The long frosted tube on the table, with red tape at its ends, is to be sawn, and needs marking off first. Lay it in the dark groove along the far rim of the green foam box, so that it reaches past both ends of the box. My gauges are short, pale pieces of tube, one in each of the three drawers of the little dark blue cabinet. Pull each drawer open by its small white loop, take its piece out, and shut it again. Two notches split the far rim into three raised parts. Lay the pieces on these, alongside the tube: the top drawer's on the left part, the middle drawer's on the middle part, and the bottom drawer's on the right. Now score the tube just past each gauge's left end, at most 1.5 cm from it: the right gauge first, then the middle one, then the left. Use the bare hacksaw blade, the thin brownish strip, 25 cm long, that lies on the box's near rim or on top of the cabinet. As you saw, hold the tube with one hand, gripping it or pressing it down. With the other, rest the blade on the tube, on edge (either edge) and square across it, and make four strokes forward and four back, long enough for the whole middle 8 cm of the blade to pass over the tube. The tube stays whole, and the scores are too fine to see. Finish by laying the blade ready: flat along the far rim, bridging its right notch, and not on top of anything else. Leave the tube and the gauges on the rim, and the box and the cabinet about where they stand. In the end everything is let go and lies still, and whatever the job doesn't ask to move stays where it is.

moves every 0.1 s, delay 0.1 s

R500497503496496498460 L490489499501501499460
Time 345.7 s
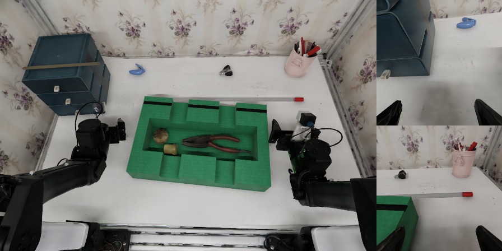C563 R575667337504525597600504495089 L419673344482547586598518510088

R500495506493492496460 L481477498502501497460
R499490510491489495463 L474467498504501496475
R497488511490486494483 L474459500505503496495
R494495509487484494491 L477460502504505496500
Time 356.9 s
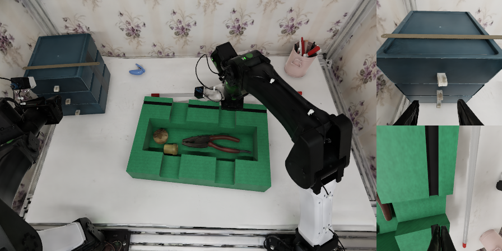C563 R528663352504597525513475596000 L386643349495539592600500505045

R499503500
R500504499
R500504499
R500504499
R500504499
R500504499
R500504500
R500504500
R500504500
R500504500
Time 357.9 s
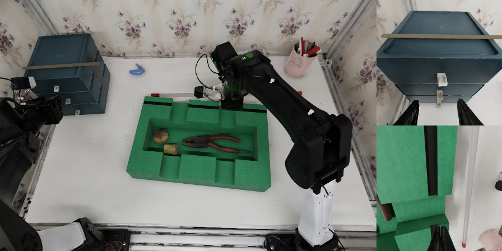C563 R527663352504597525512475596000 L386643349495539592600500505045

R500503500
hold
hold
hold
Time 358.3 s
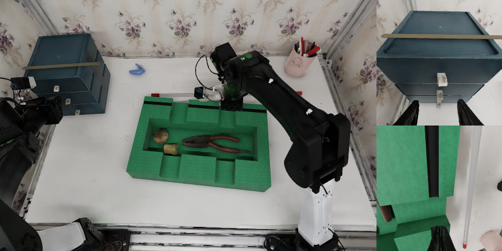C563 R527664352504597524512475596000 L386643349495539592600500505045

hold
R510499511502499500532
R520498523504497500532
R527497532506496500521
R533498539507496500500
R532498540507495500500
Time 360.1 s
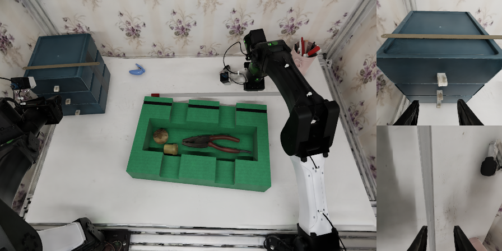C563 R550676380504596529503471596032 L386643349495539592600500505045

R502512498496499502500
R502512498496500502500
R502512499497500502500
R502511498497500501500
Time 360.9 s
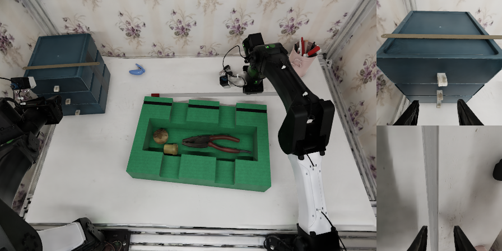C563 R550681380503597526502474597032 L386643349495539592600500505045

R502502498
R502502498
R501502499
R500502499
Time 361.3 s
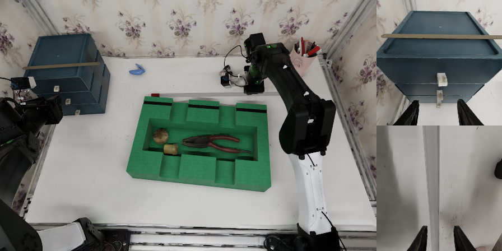C563 R551681380502597525503475597032 L386643349495539592600500505045

hold
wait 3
R500505500
R500510500
R500514500
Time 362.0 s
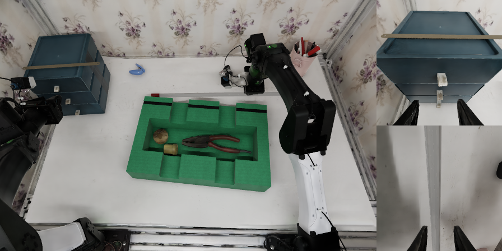C563 R551682379502597524503476597032 L386643349495539592600500505045

R500515500
R499511502
R499509504
R499508504
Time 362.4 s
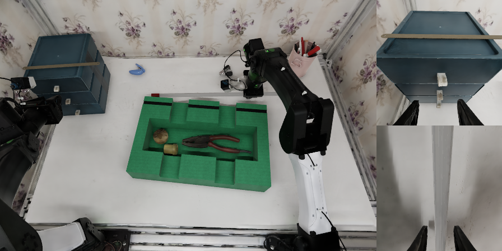C563 R551687379502597522503477597032 L386643349495539592600500505045

R499509503
R500509502
R500507501
R500505501
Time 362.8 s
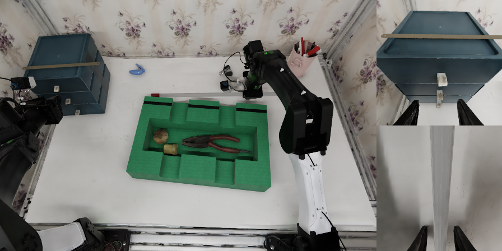C563 R551688379502597523503477597032 L386643349495539592600500505045

R500505501
R500505501
R500505501
R500505501
R500505501501500499468
R500505501501500499468
R500503501501500499485
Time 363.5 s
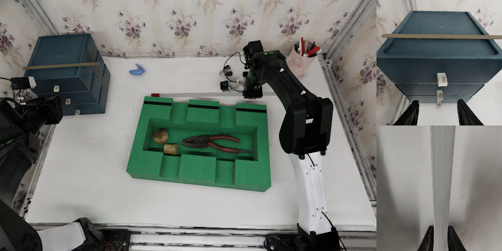C563 R551689379502597523503477597016 L386643349495539592600500505045

R501503501501500499485
R501503500500500499485
R501503500
R501503499
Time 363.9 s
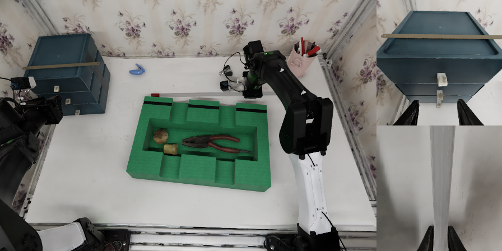C563 R551689380502597524503476597016 L386643349495539592600500505045

R501503500
R501503499
R501503499
R501503499
R501503499
R502503499
R501481498502500499490
R501459498505500500490
R499438494508500500490
R498417492511501500490
R497421495511501500490
R487421487511502501490
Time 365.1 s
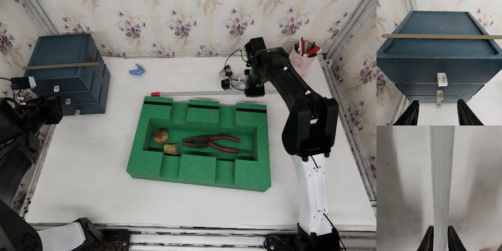C563 R551678378503596528502472596016 L386643349495539592600500505045

R480427477508503501490
R474443466504505501490
R472454461502506502490
R474465459500508502490
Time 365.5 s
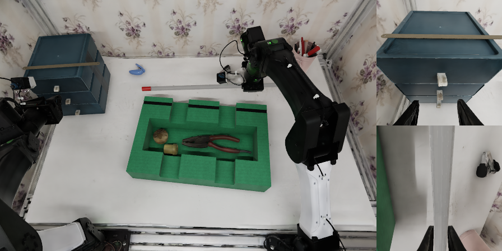C563 R545667372504595531502469595016 L386643349495539592600500505045

R476474462500509502490
R479477466501509502490
R481477470502508502490
R484474477503507502490
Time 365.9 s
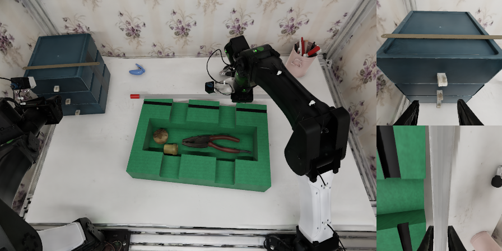C563 R535667359505597524507476597016 L386643349495539592600500505045

R489474486504506502490
R493477490504505502490
R495480491505505502490
R494481491505504502490
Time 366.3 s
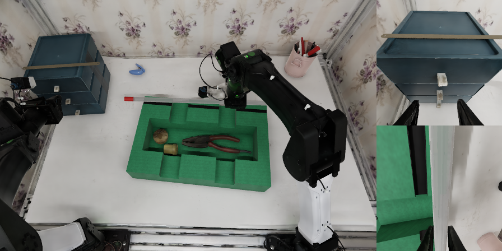C563 R531667355505597523510477597016 L386643349495539592600500505045

R493482492505503502490
R493482494505502502490
R494483494505501501490
R495483493504501501490
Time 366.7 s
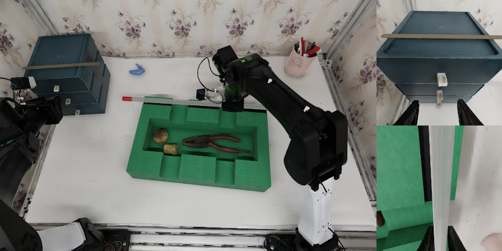C563 R529668353505597523512476596016 L386643349495539592600500505045

R494483493504501500490
R496483494504501500490
R497482495504500500490
R499482496503501500490
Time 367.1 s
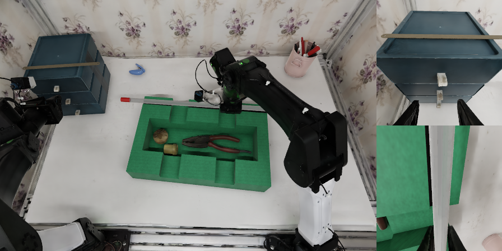C563 R527669352505597524512475596016 L386643349495539592600500505045

R500482498503501501490
R500482498503501501490
R500481498503501501490
R500482498503501501490
R500483499503500501490
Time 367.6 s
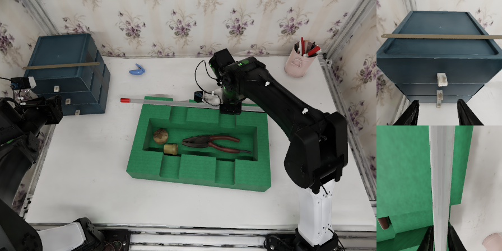C563 R528668351506597524512475596016 L386643349495539592600500505045

R499486501503500501490
R499492502
R498497503
R498499503
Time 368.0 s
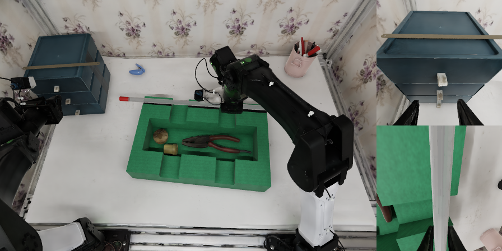C563 R528665351506596526512474596016 L386643349495539592600500505045

R498499503
R498500502
R499500502
hold
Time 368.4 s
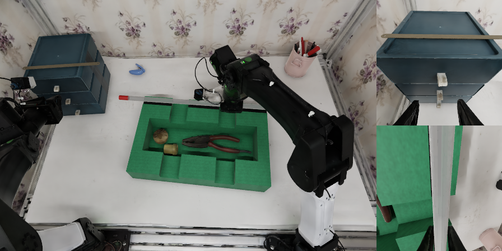C563 R527664351505596527512473595016 L386643349495539592600500505045

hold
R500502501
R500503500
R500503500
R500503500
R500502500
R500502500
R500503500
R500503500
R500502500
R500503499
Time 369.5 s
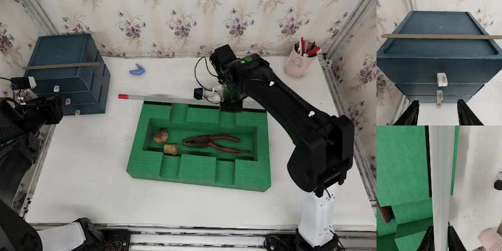C563 R527664352505596528513472595016 L386643349495539592600500505045

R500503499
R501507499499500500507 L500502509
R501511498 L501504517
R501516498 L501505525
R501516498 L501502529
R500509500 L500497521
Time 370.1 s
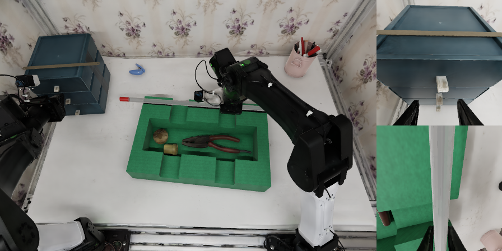C563 R528668351505596526512473596017 L387646354496541591600500505045

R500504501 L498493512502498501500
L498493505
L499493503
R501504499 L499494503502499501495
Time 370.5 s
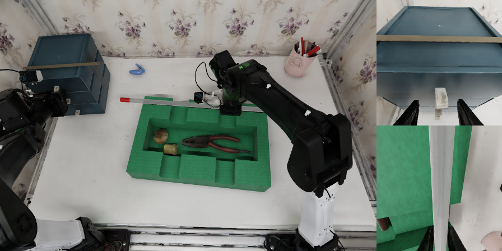C563 R527668351505596527513472595017 L387646356495540591600500506045

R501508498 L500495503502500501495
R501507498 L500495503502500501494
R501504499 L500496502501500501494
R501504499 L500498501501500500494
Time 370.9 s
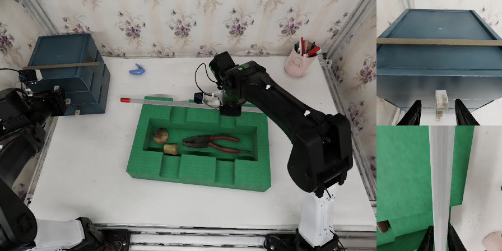C563 R527669351505596528513472595017 L386645357494539592600501506037

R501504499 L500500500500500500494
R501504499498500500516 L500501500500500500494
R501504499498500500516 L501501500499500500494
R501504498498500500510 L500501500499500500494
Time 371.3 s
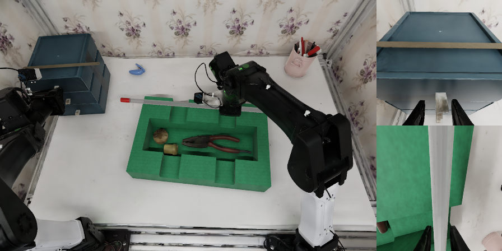C563 R527669352505596528513472595032 L386645357494539592600501506028

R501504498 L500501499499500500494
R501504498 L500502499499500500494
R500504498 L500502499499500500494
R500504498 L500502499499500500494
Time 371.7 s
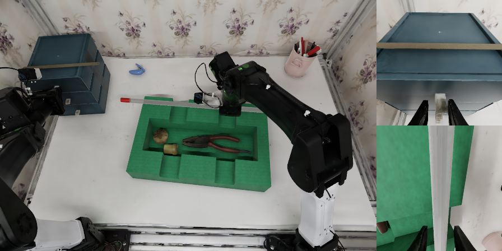C563 R527669351505596528513472595032 L387644357494538592600501506020

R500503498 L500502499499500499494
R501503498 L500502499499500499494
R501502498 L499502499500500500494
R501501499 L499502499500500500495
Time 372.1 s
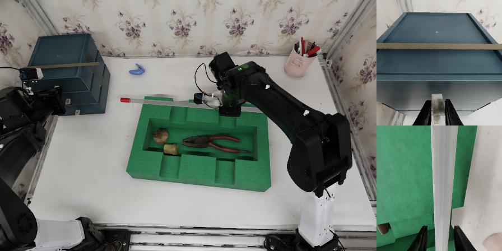C563 R527670351505596527513473595032 L388644358495539592600501505015

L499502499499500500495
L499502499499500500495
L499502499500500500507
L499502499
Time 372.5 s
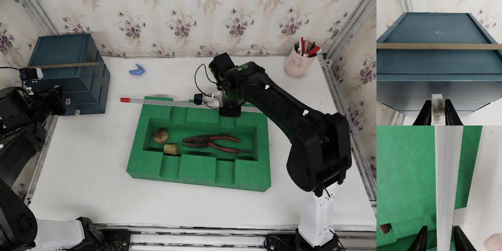C563 R527671351505596526513474596032 L388644358495539592600501505015

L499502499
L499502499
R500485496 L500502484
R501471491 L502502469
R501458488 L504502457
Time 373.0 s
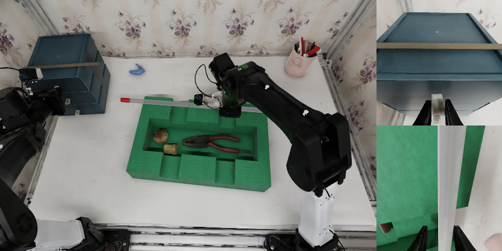C563 R528670350506597524512475596032 L387644355495538592600500505015

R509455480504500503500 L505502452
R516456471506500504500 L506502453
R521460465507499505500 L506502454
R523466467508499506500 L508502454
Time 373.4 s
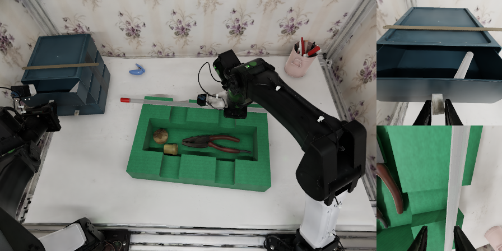C563 R532661341505597525512475596032 L387644340494538592600500507014

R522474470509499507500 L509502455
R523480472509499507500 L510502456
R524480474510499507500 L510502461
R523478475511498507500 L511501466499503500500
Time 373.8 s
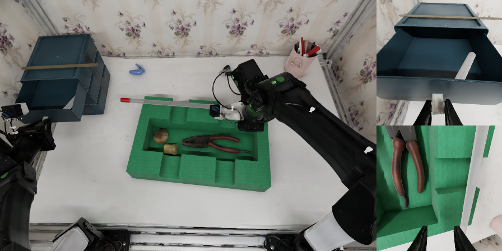C563 R539656329501596529513471595032 L387644325492538592600500509014

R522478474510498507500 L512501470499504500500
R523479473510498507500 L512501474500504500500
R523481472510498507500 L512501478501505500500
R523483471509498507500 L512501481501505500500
